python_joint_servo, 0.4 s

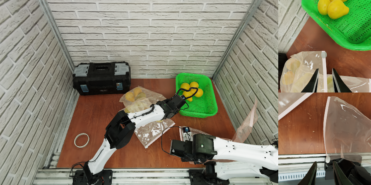R joints 76 64 53 -83 18 71, 86 -183 139, 27 -14 -95, 5 -99 16, 33. L joints -56 129 108 -32 -28 10, 381 -127 121, 69 -19 -70, -64 -61 -47, 28. Camera -127 67 883, 63 -1 -78, -1 -100 0
right.servo_j([1.320, 1.109, 0.919, -1.448, 0.314, 1.248])
right.gripper.move(0.033)
left.servo_j([-0.985, 2.246, 1.887, -0.556, -0.490, 0.167])
left.gripper.move(0.028)

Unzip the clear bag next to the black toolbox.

left.servo_j([-0.983, 2.247, 1.886, -0.518, -0.482, 0.162])
